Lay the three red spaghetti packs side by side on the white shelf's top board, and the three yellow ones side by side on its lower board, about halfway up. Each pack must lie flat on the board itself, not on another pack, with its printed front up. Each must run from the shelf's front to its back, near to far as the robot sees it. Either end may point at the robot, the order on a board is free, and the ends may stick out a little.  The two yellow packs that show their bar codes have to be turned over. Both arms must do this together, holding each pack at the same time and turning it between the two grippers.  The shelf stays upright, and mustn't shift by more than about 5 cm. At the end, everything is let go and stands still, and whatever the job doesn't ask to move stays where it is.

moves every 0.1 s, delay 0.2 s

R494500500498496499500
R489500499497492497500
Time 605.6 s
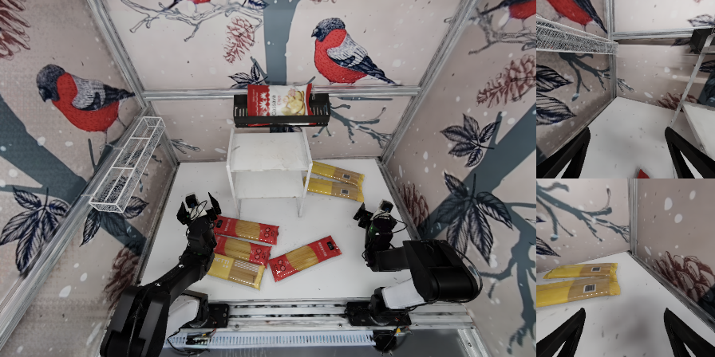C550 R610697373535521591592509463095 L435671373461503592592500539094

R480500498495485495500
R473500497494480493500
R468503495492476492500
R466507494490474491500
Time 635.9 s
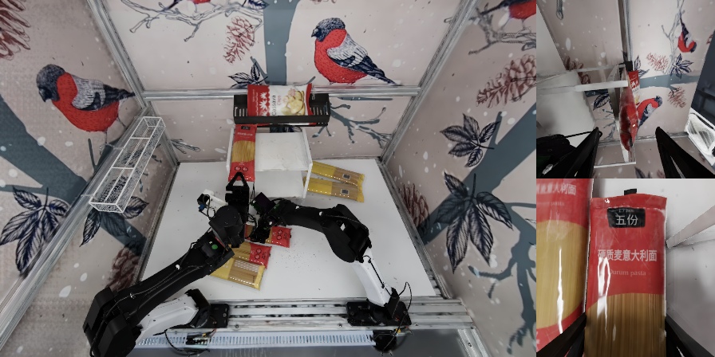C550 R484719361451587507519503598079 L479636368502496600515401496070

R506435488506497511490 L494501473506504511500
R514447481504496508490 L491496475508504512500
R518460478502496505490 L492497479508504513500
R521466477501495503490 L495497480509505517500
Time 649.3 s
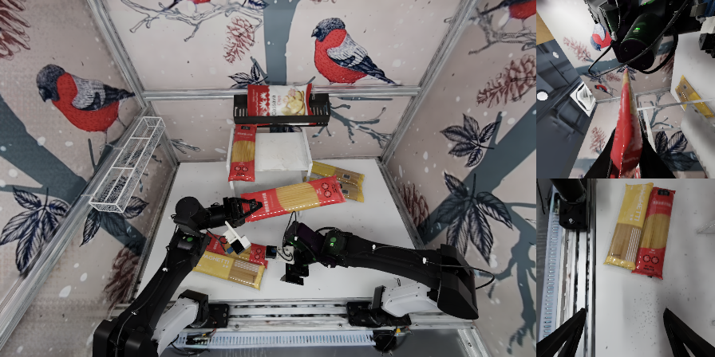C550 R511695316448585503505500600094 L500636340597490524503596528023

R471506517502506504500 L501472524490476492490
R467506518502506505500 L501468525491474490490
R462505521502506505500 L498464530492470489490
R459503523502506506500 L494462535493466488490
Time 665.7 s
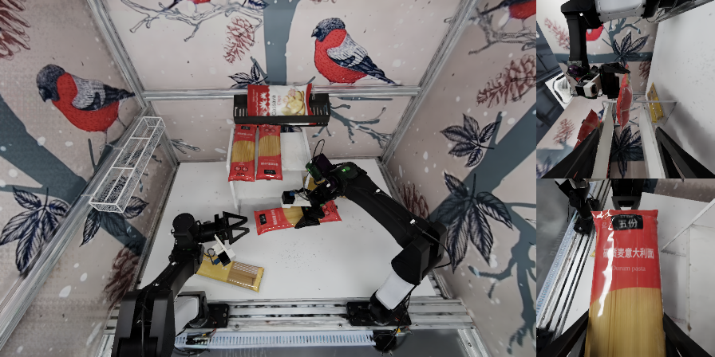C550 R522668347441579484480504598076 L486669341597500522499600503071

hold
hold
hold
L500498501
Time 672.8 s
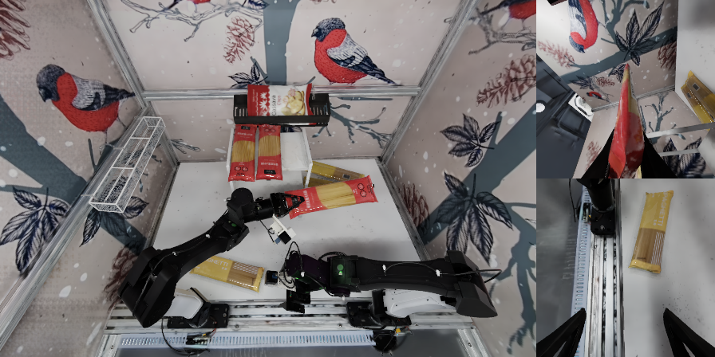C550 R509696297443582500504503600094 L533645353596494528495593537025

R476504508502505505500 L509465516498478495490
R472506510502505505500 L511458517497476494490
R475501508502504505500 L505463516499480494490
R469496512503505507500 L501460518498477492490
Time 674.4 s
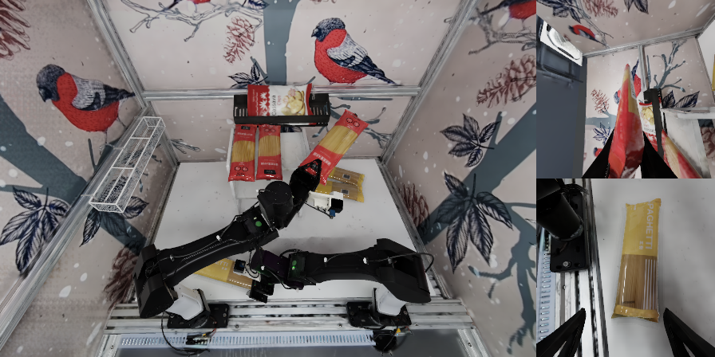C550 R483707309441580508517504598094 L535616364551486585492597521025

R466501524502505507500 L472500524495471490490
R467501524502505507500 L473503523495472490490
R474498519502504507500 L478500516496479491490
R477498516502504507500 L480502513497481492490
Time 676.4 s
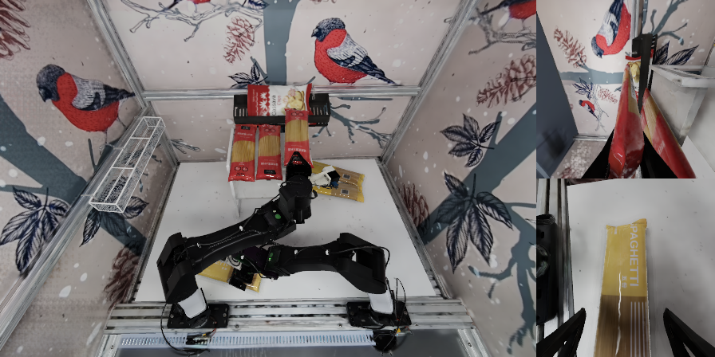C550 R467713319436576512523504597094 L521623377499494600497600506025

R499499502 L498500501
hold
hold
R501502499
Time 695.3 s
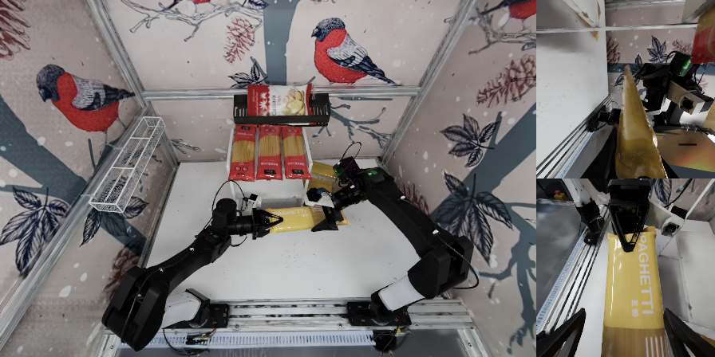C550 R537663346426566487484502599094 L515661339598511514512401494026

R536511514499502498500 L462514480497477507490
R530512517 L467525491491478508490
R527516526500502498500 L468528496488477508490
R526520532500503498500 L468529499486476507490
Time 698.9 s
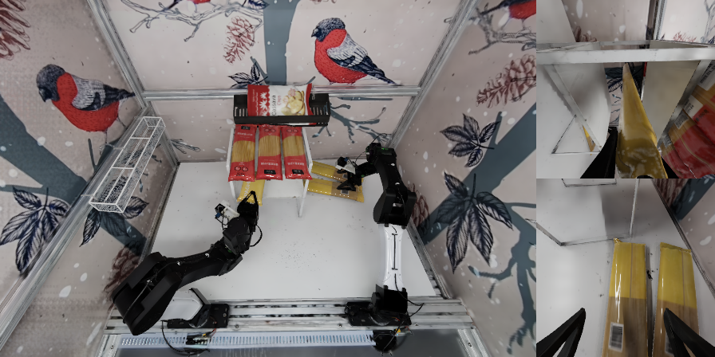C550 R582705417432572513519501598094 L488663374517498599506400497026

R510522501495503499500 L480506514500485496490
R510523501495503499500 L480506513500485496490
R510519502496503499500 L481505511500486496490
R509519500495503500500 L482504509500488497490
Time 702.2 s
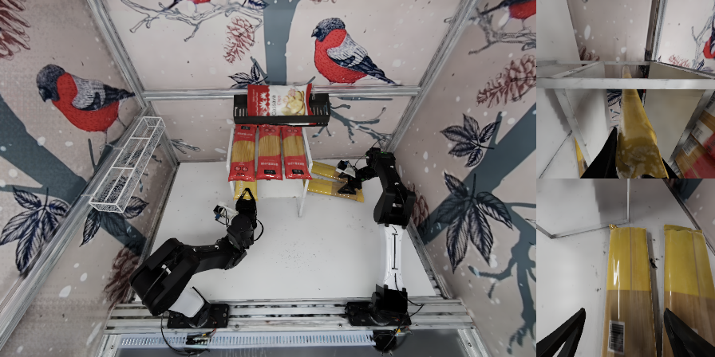C550 R585715416435575511525508597094 L482666379501496600503400496026

R490519510501505495500 L496528498497501501490
R494520510502504497500 L496528497496502501490
R496520507501503498500 L496526496496502501490
R497514505 L496519496497502500490
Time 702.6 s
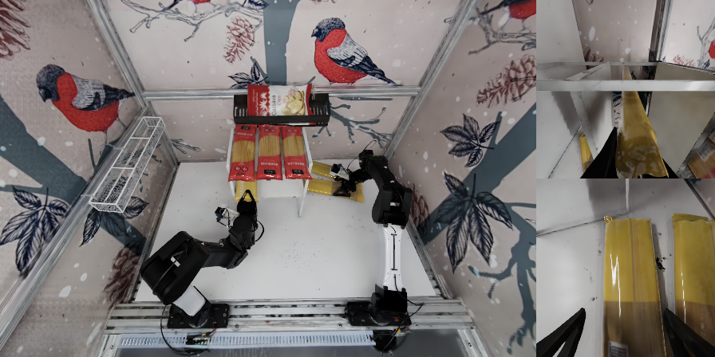C550 R581720417439579512528507596094 L482672381500498600504400498026

R496514503 L497517496498502499490
R495515501 L497517496498502499490
R494517500 L497519496497502499490
R496516499 L497517495497502500490
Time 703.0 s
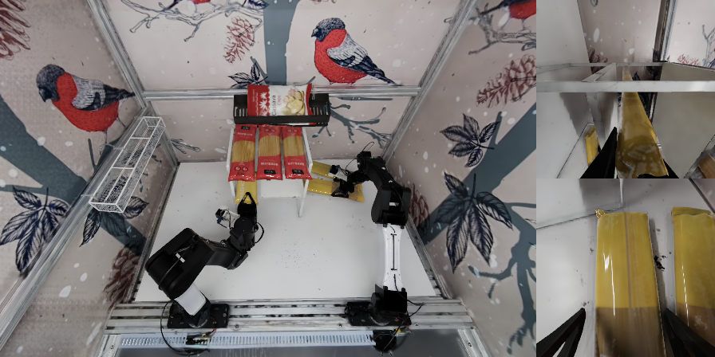C550 R581722419440579514529505596094 L482675381500499600505400499026

R496516499 L497514495497502499490
R495517499 L497512495498502499490
R495520498 L497512495498502499490
R494520498 L497512496498502500490
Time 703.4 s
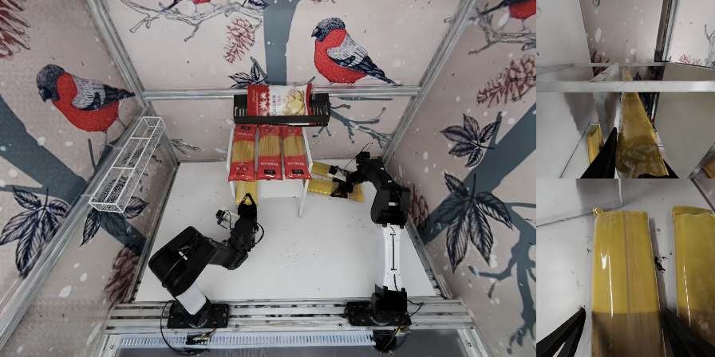C550 R580724419441579515529504595094 L482676381499500600505400500026

R495518498 L497512496498502500540
R497517497 L498511497498502500540
R497517497497501500500 L500509498498502500538
R497517496497501500500 L504517498494503504509
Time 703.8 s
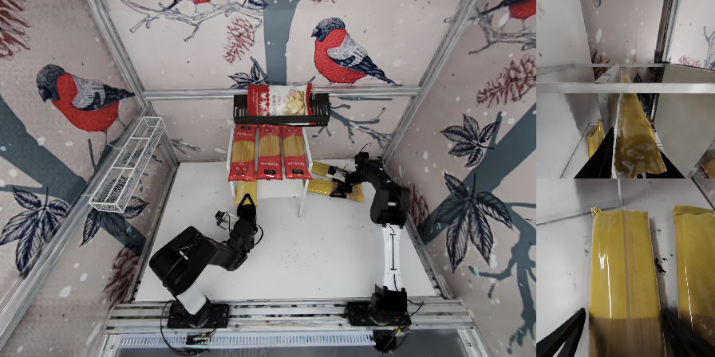C550 R579724420441579516529503596094 L480675380498496600501400496063

R498517496497501500500 L504519498493503505500
R498513497 L505521499492503506500
R498512497 L505520499492503506500
R499511497 L505519500492503506500
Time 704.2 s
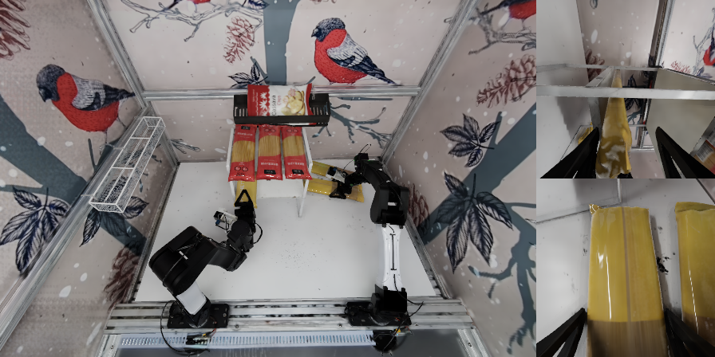C550 R579725420440579516530504595094 L480674380498495600499400495071

R499511496497500499500 L504517500493503506500
R500511496497499499500 L503514500494502505500
R500511496497499499500 L502510500496501503500
R500511496497499499500 L500505500
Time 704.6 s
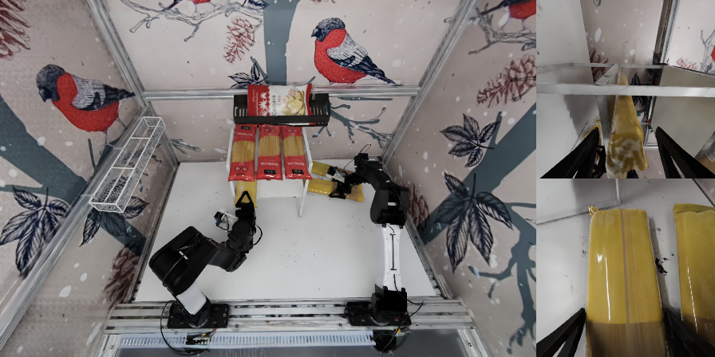C550 R579725420440578516531504595094 L481678380501499600503400499071

R500511496497499499500
R500510497
R500510497
R500510497
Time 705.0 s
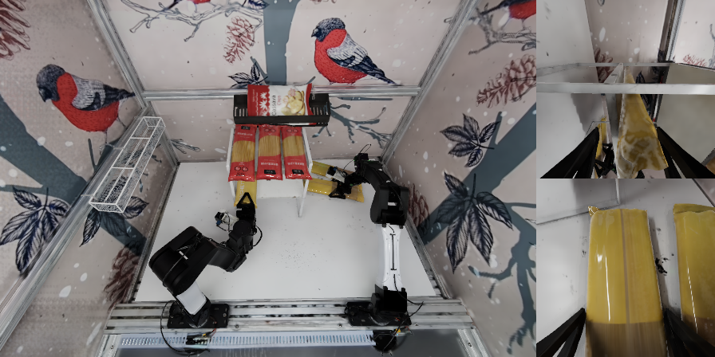C550 R579725420440578516530504595094 L481680380501502600505400502071

R500510497
R500509497
R500509497
R500510497
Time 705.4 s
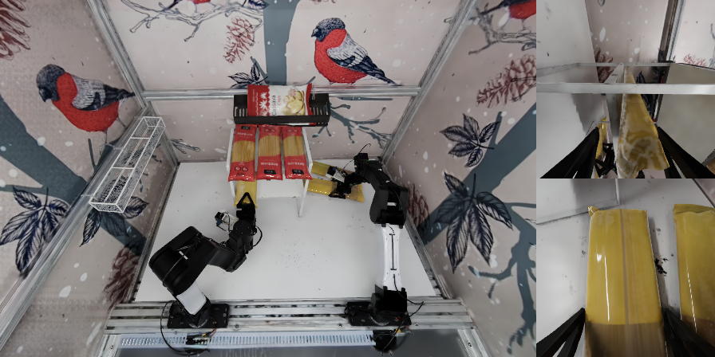C550 R579725420440578516530504595094 L481680380501502600505400502071

R500509497
R500509497
R500509497
R500509497498500499460
R501510498498500499460
R502510498498501499460
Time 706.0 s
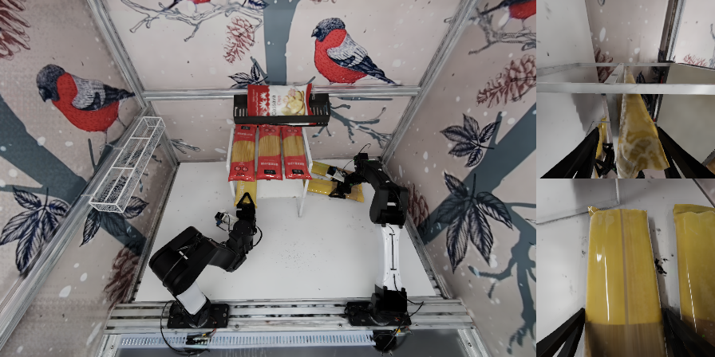C550 R578725420440578516530504595083 L481680380501502600505400502071

R501510498498501499460
R501510498498501499460
R502510497498500499460
R500495499499500500490
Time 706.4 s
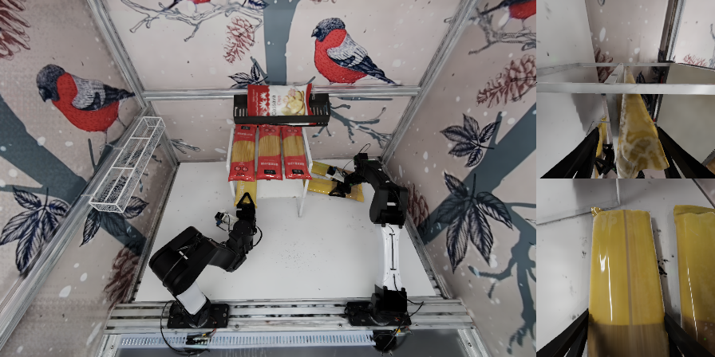C550 R578725420440578516530504595080 L481679380501502600505400502071

R499480502502500501490
R498472504503500501490
R497458507506500502490
R496444508508499503490
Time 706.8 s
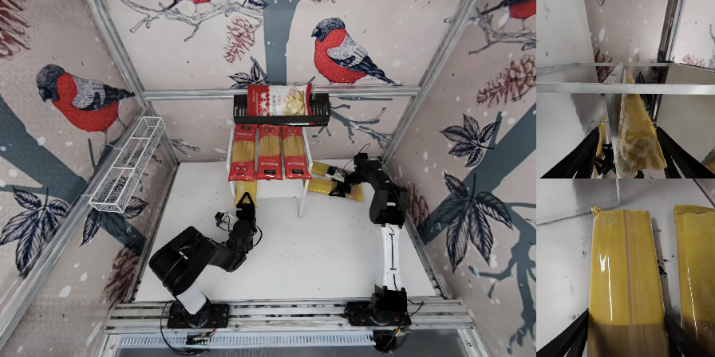C550 R578725420440579515530504595080 L481679380501501600504400501071

R495434509509499504490
R497433507510499505490 L502500485500501500500
R499434504511499507490 L504499470500503500500
R499437504511499507490 L505498467500504500500
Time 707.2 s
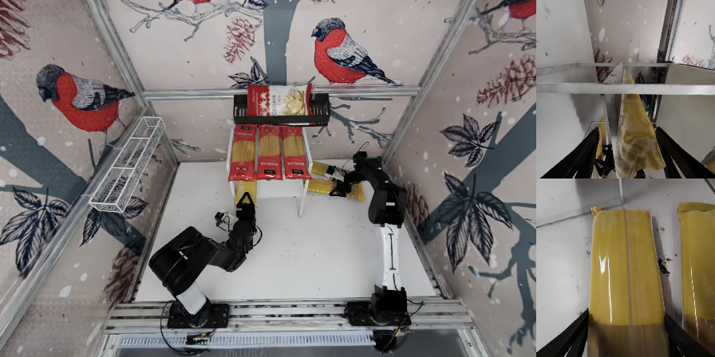C550 R578723419443581512530507595080 L480679378501502600504400502071

R502433498511498507490 L510496464501507500500
R503426494512497506490 L511498463500508500500
R502426497514497507490 L509502473499506501500
R502425501514498507490 L506502486499503501500
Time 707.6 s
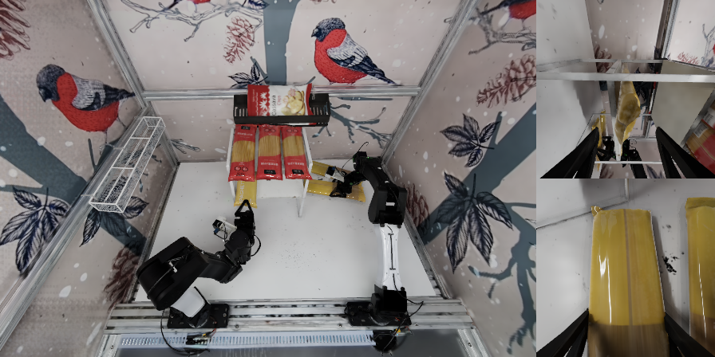C550 R578724415443582507528511595080 L483677365509500600502400499071

R502425509516499507490 L503506498498500503500
R502425513517500507490 L503508500498500503500
R501425513517500507490 L503508500498501503500
R501425513517500507490 L504508500498501504500
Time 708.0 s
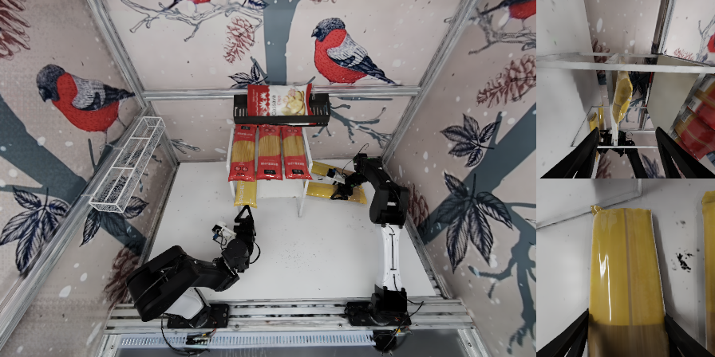C550 R579724413443582505526513596080 L483676363509498600501400498071

R500427513517500507490 L504507500498501503500
R500428506515499506490 L507505485499505503500
R496439504513499506490 L507503484499505502500
R495449488508496505490 L510499477500509502500
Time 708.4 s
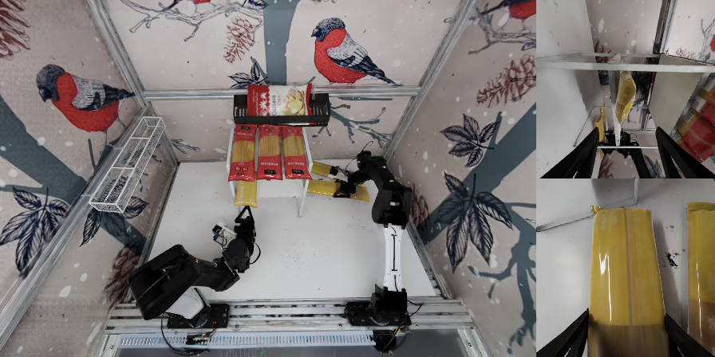C550 R582716414443581510527507596079 L484678363510500599503400500071

R497460473504495504490 L511493477501511500500
R499468463500494504490 L514493474501514501500
R500469458499494503490 L518494477500516502500
R501467459501494502490 L521496481500518503500
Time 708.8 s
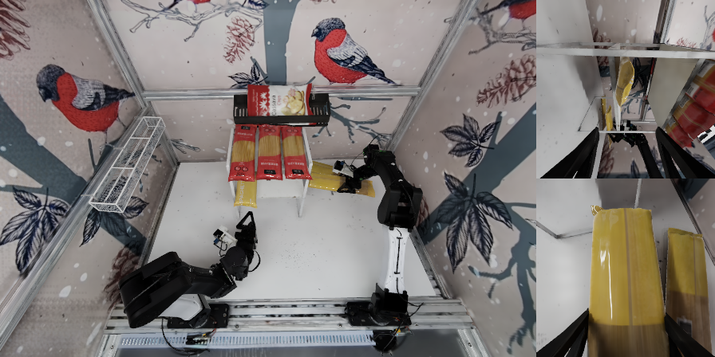C550 R583706407442581510524505597079 L488675354522498597501400498071

R500468457501493501490 L522498484500519504500
R499469455501493501490 L523501485500520504500
R498472454500493500490 L524500485500521504500
R499476453499494500490 L524498485500522504500
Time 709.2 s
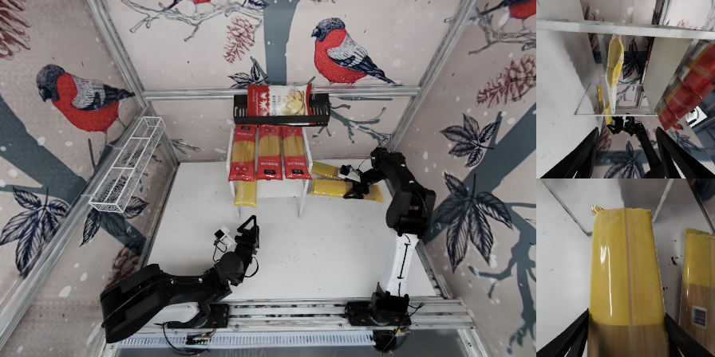C550 R585698395442581507518505598079 L493672349537497593500400496071

R497479451498494499490 L522497485501522503500
R497481450498494498490 L521497486501522503500
R496482450497494498490 L520499487501521503500
R492482451497493498490 L519498485501522503500
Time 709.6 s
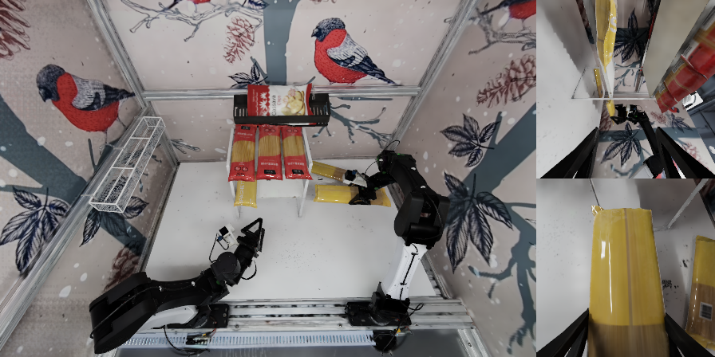C550 R585692383443582504513505599079 L498670345552496585500400495071

R490483451496493498490 L519495484501523502500
R488486452496494499490 L517493484502522501500
R481486453495494499490 L517493483501523501500
R476486454495494500490 L518492482501523500500
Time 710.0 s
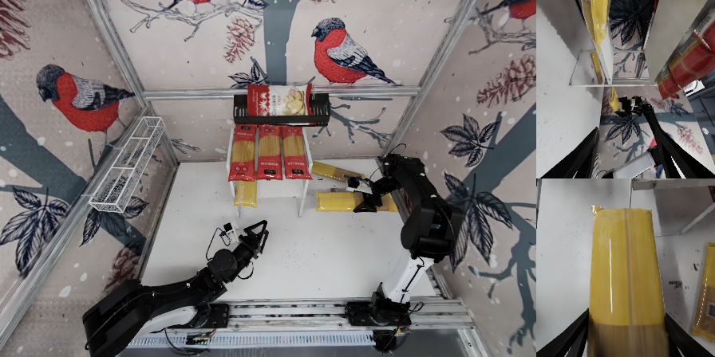C550 R584686371444583501508504600079 L502670342566496575500400495071

R472487457495493500490 L516489482502523500500
R467487459495493501490 L516486483502523499500
R466487461495494501490 L515483484502523498500
R464488462495495501490 L515480483502523497500
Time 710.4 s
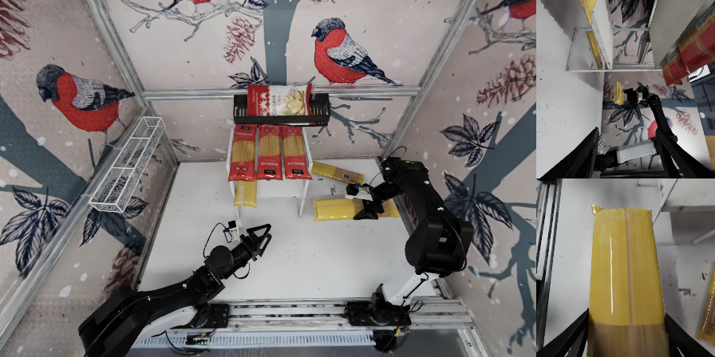C550 R577680360445584498501502600079 L505671338579499561502400496071

R463488463494497501490 L513480483502523497500
R462488465494497502490 L512482484502523498500
R462489467494498502490 L511484486501523498500
R473494476494500502490 L509486488501518498500
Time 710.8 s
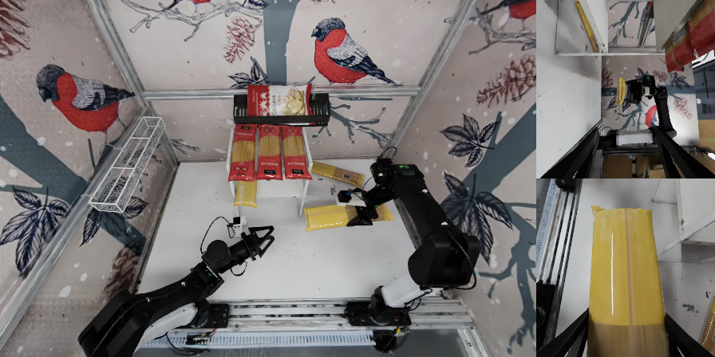C550 R564674350445584495492501600079 L508668335590498544500400495071

R475495478494500502490 L507485488501518498500
R475495480495500503490 L505483490502517498500
R473495480495500503490 L504483493502516498500
R473494480496499503490 L505484493502515498500
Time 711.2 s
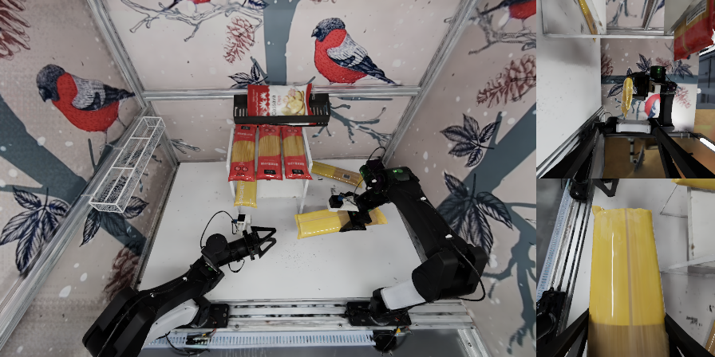C550 R558671345445583493489502599079 L509668333595499532500400497071

R479495486497500503490 L504487492502513498500
R482497490497501503490 L503486493503511498500
R484498492497501503490 L502484495504509497500
R485498492497501503490 L501483497504508497500
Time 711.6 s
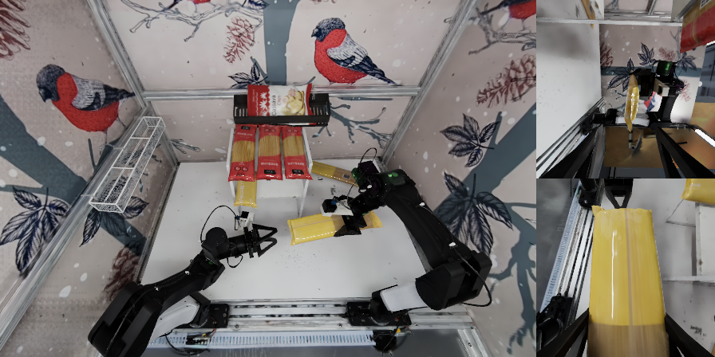C550 R552669340445583490486503599079 L510668331598501522501400500071

R486498493498501503490 L501484498504507497500
R486497493499500503490 L501484498504506497500
R486497494499500503490 L501484498504506497500
R486498495499500503490 L501484499504506497500
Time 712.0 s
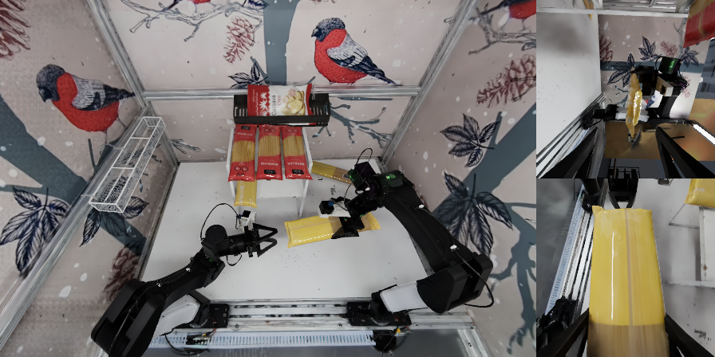C550 R550668338445583489486504599079 L510668331599501517501400500071

R488499497499500503490 L500485500504505497500
R491499499500501503490 L500486500504503497500
R492499500500501503490 L500486499504503497500
R492500500500501503490 L500486500504502498500
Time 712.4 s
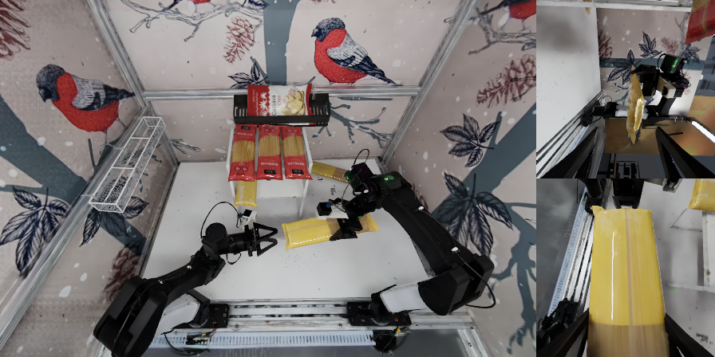C550 R548667336445583488486505599079 L510667330599500513500400500071

R493500500500500503490 L500488500503501498500
R493501501500500503490 L500492500
R493501500 L500496499
R494500500
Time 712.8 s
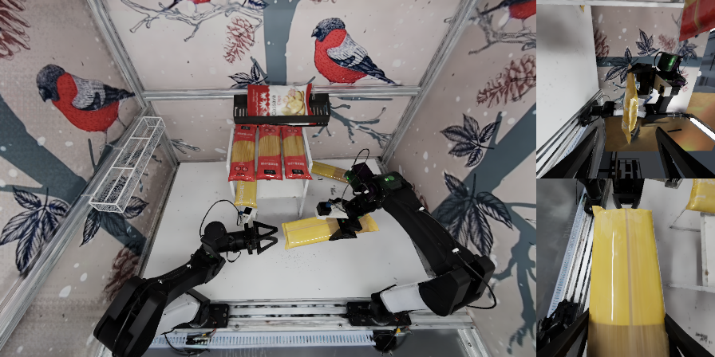C550 R548667337445583489486504599079 L511664330599498512498400497071

R496499499
R497498499
R498499499
hold
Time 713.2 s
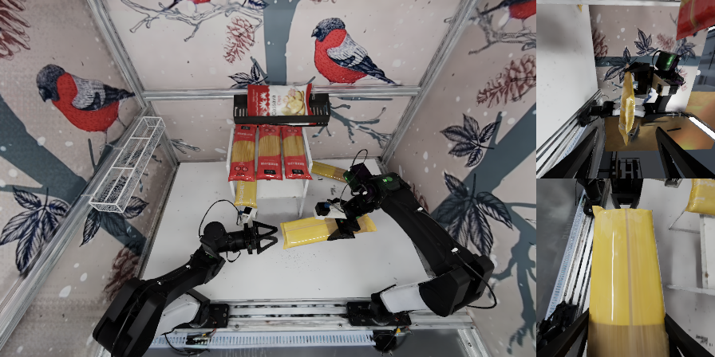C550 R547667337443582489486504599079 L510664330599498512498400496071

hold
hold
hold
L509501502
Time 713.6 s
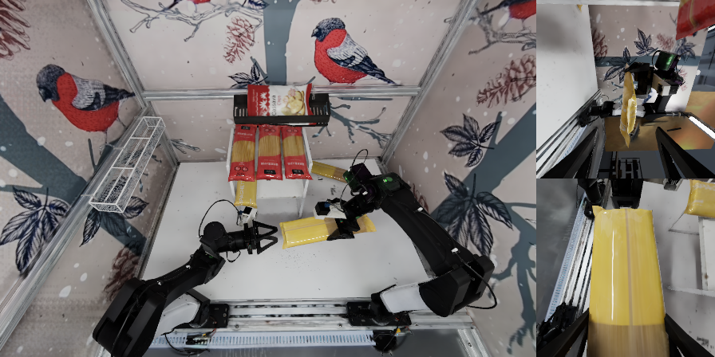C550 R546667336443581488486504599079 L511663330599497512498400496071

L519501503
L529502505500498500500
L532503508500497501500
L531501511502495500500
L529498513503494499500
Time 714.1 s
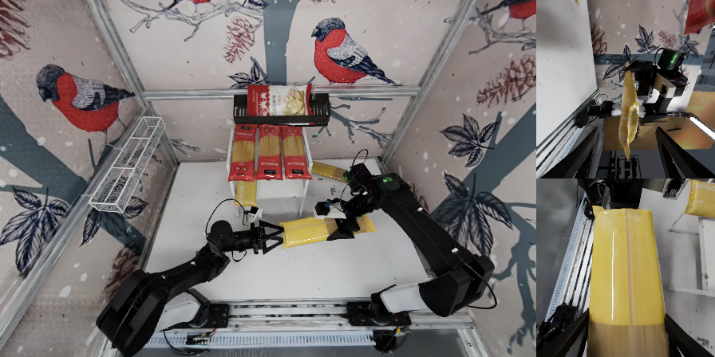C550 R546667336443581488486504599079 L518664330600499510499400499071

L525498512504494499500
L521499510503495499500
L513498508504496499500
L506498506504497499500
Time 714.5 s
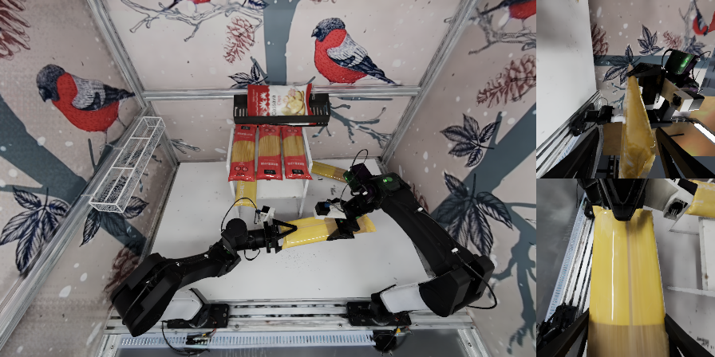C550 R546667336443581488486504599079 L528664332599499512500400499071

L502498504504497499460
L501499502503498499460
L501499501503499499460
L501499501503499499467
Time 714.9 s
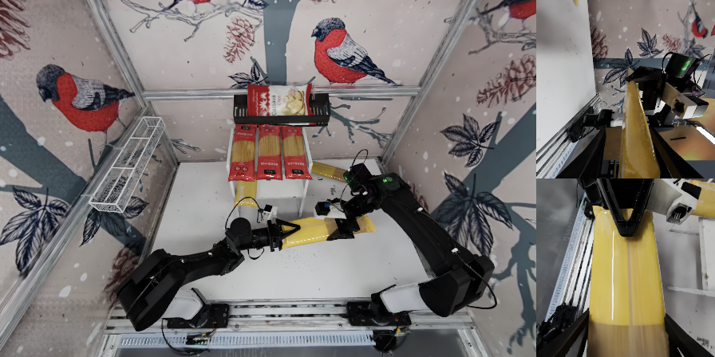C550 R546667336443581488486504599079 L528664333599499514499400499033

L501500500503500500476
L501501500500500500481
L501500500500500500482
L501500500500500500483
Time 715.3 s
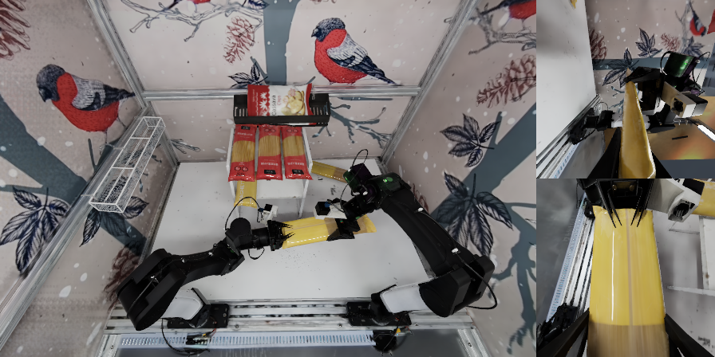C550 R546667336443581488487505599079 L529664333599499514499400496018

L501500500500500500483
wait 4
R500495502506499501490 L500495499504500500490
R499489503512499502490 L500491499509499501490
R499482504519499503490 L500484498516499502490
R497476505525499504490 L499478498521499503490
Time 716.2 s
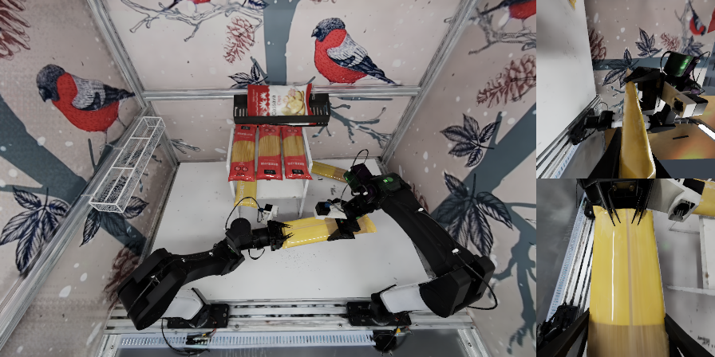C550 R547667336443582490487503599079 L529663333599498514499400493018

R496472508529500505490 L498476499524499504490
R495471510530500505490 L498477500524499505490
R495470513531500505490 L498477501524498505490
R494468514531500505490 L497477501524498505490
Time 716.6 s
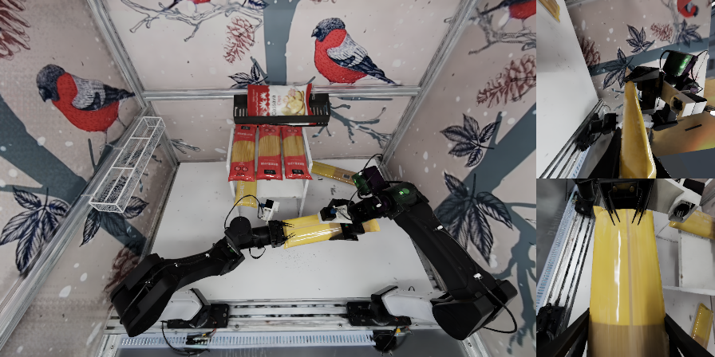C550 R547660335440580509486479597079 L530657331599497513501405469017

R494467515532500505490 L497478501524498505490
R494464516533500505490 L497477501524498505490
R494462516534501506490 L497477501524498505490
R494459516536501506490 L497476501525498505490
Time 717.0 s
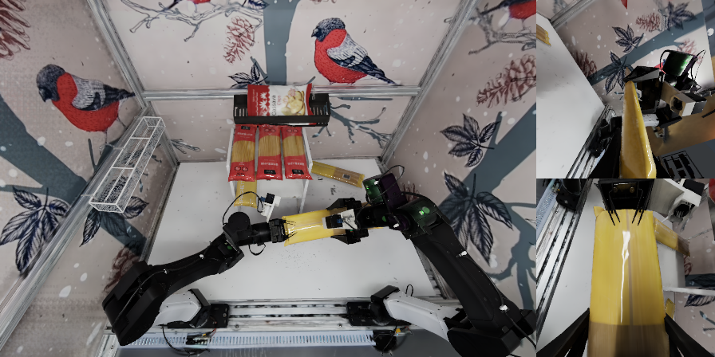C550 R548653334438573528487455588079 L530650329599497513504416446017

R494456516537501507490 L496476501525497505490
R494453517537501507490 L496475501526497505490
R494450517538502507490 L496474502526497505490
R494447516539502507490 L496473502527497505490
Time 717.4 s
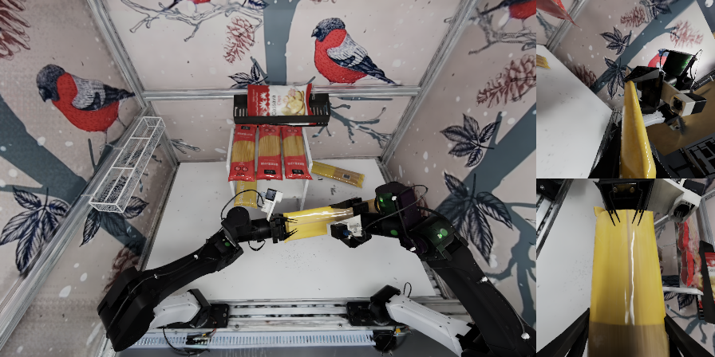C550 R548646333435561545489434574079 L530644328599497512507433426017

R495446515540503508490 L496473501527497505490
R496444514540503508490 L496474501527497505490
R497443513540503509490 L496474501527496504490
R497441511540503509490 L496473501528496504490
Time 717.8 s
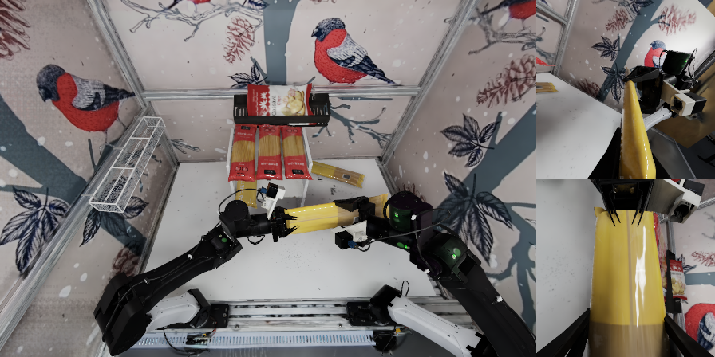C550 R548637333433541561492414550079 L530636327599498511509459409017

R498439509541503509490 L495472500528497504490
R499436507541504510490 L495470500529497504490
R500435505541504510490 L494470500529496504490
R502436504541504511490 L495471499528497504490
